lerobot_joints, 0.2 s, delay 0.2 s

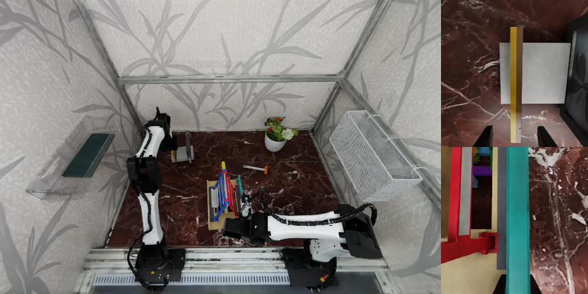R joints 80 86 55 -51 28 74, 125 -46 94, 49 4 -87, 7 -100 -1, 16. L joints 2 133 125 -69 0 -7, 506 327 109, 23 1 -97, 16 -99 3, 39. Camera -119 46 888, 64 1 -77, 0 -100 -1
{"right_j1.pos": 79.7, "right_j2.pos": 86.3, "right_j3.pos": 55.4, "right_j4.pos": -51.1, "right_j5.pos": 27.9, "right_j6.pos": 73.9, "right_grip.pos": 17, "left_j1.pos": 2.1, "left_j2.pos": 132.8, "left_j3.pos": 124.6, "left_j4.pos": -68.5, "left_j5.pos": -0.3, "left_j6.pos": -7.4, "left_grip.pos": 42}

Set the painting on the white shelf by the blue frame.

{"right_j1.pos": 79.7, "right_j2.pos": 86.3, "right_j3.pos": 55.4, "right_j4.pos": -51.1, "right_j5.pos": 27.9, "right_j6.pos": 73.9, "right_grip.pos": 8, "left_j1.pos": 2.2, "left_j2.pos": 134.2, "left_j3.pos": 122.4, "left_j4.pos": -63.6, "left_j5.pos": 0.4, "left_j6.pos": -6.9, "left_grip.pos": 42}
